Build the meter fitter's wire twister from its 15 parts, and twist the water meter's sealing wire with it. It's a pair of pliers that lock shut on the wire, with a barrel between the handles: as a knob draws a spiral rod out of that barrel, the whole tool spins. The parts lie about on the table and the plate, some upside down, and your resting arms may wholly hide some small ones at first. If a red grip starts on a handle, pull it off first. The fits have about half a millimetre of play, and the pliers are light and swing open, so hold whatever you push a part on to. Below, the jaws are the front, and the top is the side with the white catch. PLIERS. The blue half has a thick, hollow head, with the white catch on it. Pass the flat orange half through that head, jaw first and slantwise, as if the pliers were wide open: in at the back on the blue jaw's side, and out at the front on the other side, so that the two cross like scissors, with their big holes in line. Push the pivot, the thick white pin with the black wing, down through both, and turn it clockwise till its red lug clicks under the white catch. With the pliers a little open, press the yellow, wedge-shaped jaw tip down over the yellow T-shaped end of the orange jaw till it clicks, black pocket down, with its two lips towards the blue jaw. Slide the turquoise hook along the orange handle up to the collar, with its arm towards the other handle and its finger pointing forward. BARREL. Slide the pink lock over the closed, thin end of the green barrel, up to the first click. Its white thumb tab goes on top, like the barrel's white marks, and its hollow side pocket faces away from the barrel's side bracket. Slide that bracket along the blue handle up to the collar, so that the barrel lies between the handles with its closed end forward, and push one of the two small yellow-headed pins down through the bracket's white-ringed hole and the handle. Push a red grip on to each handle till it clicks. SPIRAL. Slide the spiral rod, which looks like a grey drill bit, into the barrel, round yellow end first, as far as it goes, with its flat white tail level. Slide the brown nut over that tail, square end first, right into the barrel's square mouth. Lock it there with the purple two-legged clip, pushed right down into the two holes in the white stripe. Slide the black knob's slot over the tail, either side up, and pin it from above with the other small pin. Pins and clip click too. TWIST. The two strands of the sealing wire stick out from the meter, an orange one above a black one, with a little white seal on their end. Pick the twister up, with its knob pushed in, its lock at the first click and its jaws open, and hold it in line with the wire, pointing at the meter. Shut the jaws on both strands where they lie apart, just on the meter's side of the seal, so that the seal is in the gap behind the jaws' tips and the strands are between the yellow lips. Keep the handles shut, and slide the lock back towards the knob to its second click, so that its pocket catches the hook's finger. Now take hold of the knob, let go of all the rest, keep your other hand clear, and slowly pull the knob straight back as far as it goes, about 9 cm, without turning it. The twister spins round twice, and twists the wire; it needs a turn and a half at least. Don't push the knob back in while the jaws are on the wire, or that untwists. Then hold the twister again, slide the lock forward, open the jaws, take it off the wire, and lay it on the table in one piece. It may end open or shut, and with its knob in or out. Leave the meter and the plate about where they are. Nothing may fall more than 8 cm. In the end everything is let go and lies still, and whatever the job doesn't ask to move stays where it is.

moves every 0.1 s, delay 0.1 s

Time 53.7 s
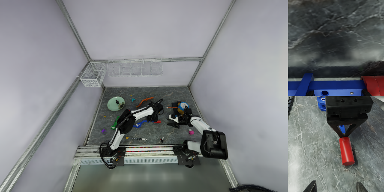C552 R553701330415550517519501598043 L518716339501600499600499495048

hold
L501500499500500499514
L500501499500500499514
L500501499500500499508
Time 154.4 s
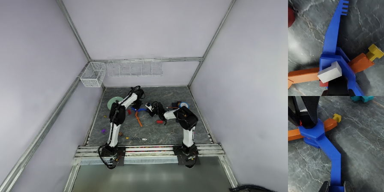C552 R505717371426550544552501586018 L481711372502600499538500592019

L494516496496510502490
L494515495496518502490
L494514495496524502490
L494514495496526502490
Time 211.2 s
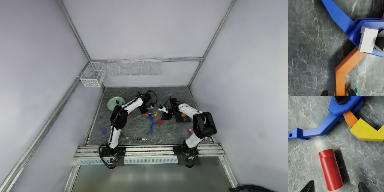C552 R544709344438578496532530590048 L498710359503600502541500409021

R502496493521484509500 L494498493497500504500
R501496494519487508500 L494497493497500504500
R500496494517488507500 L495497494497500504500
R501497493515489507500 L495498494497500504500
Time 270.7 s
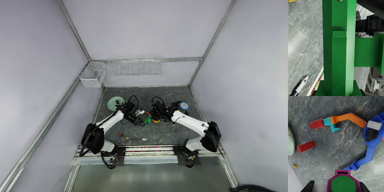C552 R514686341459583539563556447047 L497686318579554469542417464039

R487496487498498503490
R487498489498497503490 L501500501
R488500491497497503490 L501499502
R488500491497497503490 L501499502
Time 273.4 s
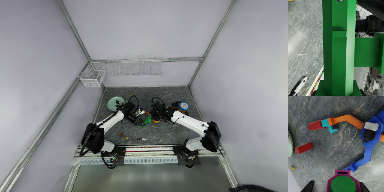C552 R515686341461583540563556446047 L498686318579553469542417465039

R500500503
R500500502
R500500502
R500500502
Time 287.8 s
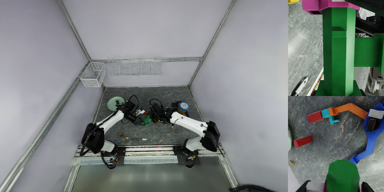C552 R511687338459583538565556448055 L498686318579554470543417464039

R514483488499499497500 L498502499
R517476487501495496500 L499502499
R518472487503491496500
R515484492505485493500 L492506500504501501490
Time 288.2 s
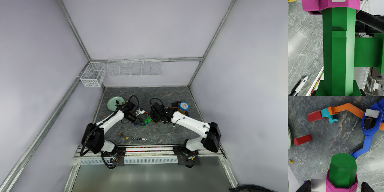C552 R513681336459583537567555450055 L498686318578554469543417464039

R511498496505479490500 L484509502509502503490
R509509500505476488500 L472515502516504506490
R508513502505474487500 L461520503521504509490
R505511500504480490500 L468516500517504508490
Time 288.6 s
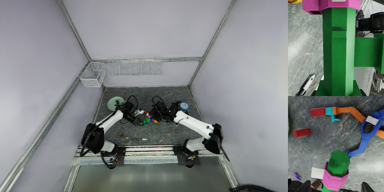C552 R516681337460585534580551467055 L492688319577558473544422456039

R504511500503480490500 L466516500518505509490
R504511501504479491500 L462518501519506511490
R504509501502483493500 L468517500515504510490
R505511501503481492481 L465517501516506511490
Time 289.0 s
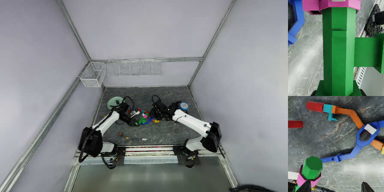C552 R517684338461587531588545484055 L482692320572567482548433443039

R505512501503479492481 L461518502518507513490
R504510500502483493490 L468516501514506511490
R505511501502481493500 L465516502515507513490
R504511501503478493500 L462516503515509514490
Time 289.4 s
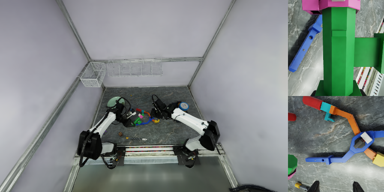C552 R518687340462588528592539501037 L474695322566574489549447431039

R506512502504475493500 L456518506517511516490
R506514502504473492500 L453518508517512517490
R505514502504472493500 L455517508516515518490
R505515501504471493500 L456516508515516518490
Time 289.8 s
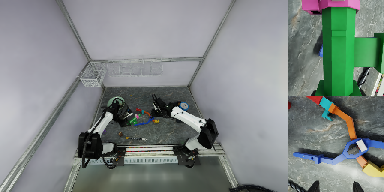C552 R520691343463590523592532523037 L462698326556583498548466420039

R505514501504471494500 L458514510514518519490
R505512501504470495500 L459513512512519519490
R505512501504470496500 L461510515512520519490
R506512500504470497500 L461508516511520518490
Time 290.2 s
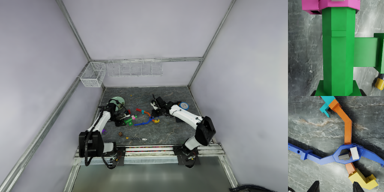C552 R522695346463591518584525548037 L452702329543590501538483409039

R506513499504470497500 L463506515510520518490
R505513498504470498500 L465506514509519517490
R505513498503470499500 L471505511507516515490
R505513498503470500500 L475504509505513513490
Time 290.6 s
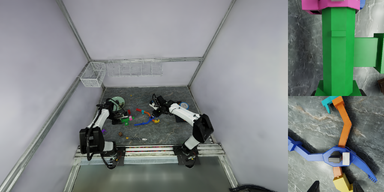C552 R524699348462591513569519570036 L443704333532595503522496403039

R506512498504470500500 L483502506503507509490
R505512498504470501500 L488501505501503506490
R505511497504469502500 L491500503500501505490
R505511497504470503500 L491500503500500504490
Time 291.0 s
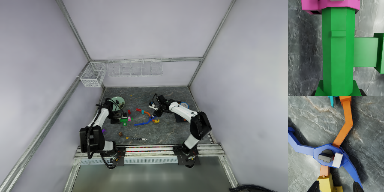C552 R526703351460591508548513587036 L441704334529596504515499401039

R506511496504470503500 L492500502500499504490
R505511495505470504500 L492500501499499504490
R505511495505470505500 L494500501499499503490
R505511495504472505500 L496500500
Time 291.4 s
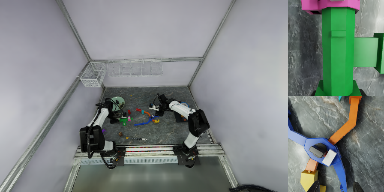C552 R529706354457590504522507597036 L440704335526596504515500401039

R503508494502478505500 L498500498
R502506493501481505500 L499500498
R501504493501483505500
R502505493501484505500
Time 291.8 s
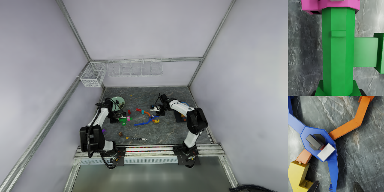C552 R530708355454589501503501600036 L439704335525597504516500401039

R502505492499487504500
R502506492498490504500
R503506492497491504500
R502505491496494503500
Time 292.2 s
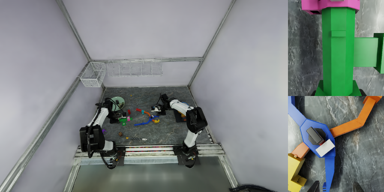C552 R531710356452588499492497600036 L439704335525597503516499401039

R501503490495496503500
R499502489495498502500
R498501489494498502500
R499501489494499502500
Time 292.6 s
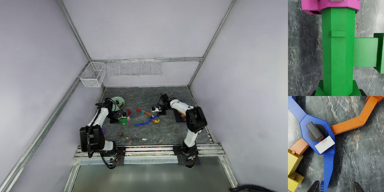C552 R532710357452588499489495599036 L439704335525597503516499401039

R499501488494499502500
R500502488494500501500
R501502490495500501500
R501503492496500500500
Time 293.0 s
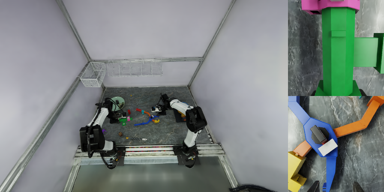C552 R531710355450587496488498599036 L439704335525597503516499401039

R501503494
R502503496
R502503497
R501503498
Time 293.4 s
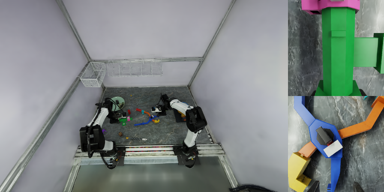C552 R531710354450586494488500599036 L439704335525597503516499401039

R501503499
hold
hold
hold
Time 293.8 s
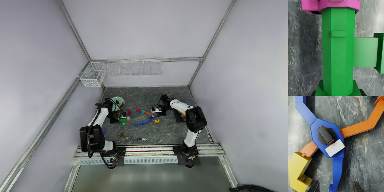C552 R531711354450587494488501599036 L439704335525597503516499401039

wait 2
R498504502
R495508504502501500500
R492513504
R490514503
R490512504
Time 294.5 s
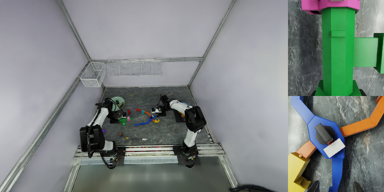C552 R531714354450587494489501599036 L439704335525597503516499401039

R490507504
R491506503
R492506503
R493507501501500499500
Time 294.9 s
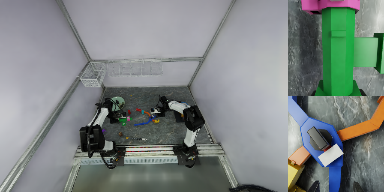C552 R529717354450586494490500599036 L439704335525597503516499401039

R493506501
R494506501
R494505500
R495504500
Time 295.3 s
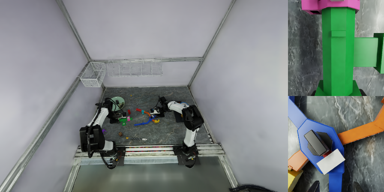C552 R528719353450586494489501599036 L439704335525597503516499401039

R496503501
R496501502
R497501502
R497500502
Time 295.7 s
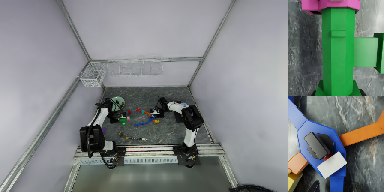C552 R528719353450586494489501599036 L439704335525597503516499401039

R497500502
R498501501
R499501502
R500501502
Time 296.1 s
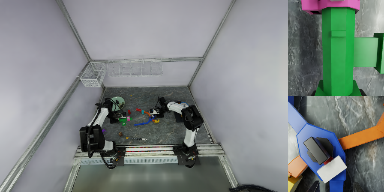C552 R527719353450586494489500599036 L439704335525597503516499401039

hold
hold
hold
hold
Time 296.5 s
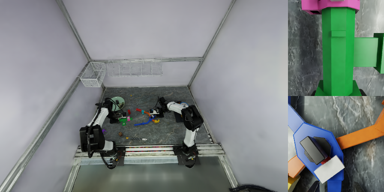C552 R527720354451587495490500599036 L439704335525597503516499401039

R500499500499500500463 L509507505502498500490
R500499500499500500463 L517513511503497500490
R500497500499500500485 L524521510502497500490
R500495499499500500487 L527526505
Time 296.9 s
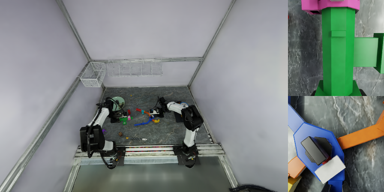C552 R527720354451587495490500599013 L442706338525597507517502401039

R500493499499500500487 L523525502
R500492499500500500487 L518521502
R499490499 L513518501
R499489500 L510517499500499501490
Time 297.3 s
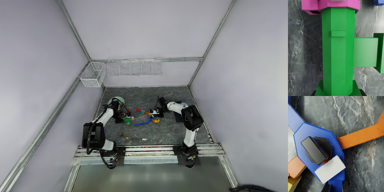C552 R527720354451587495490500599013 L449711338526596506518501402039

R499488500 L508516497
R499487500 L507515497
R499486500 L507514496
R498486501 L507512495498501502490
